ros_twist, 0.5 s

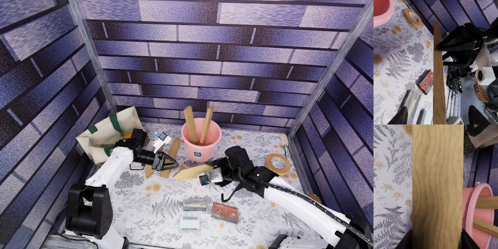R 284 -53 207, 51 57 -65, 69 19 70, 48. L 294 97 238, -6 -95 -30, -67 -19 72, 67. Camera -115 51 885, 70 -1 -71, -1 -100 1

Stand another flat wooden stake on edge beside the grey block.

right_twist: {linear: {x: 0.000, y: 0.000, z: 0.001}, angular: {x: 0.00, y: 0.00, z: 0.00}}
right_gripper: {position: 0.029}
left_twist: {linear: {x: -0.022, y: -0.046, z: -0.034}, angular: {x: -0.01, y: -0.01, z: 0.04}}
left_gripper: {position: 0.053}
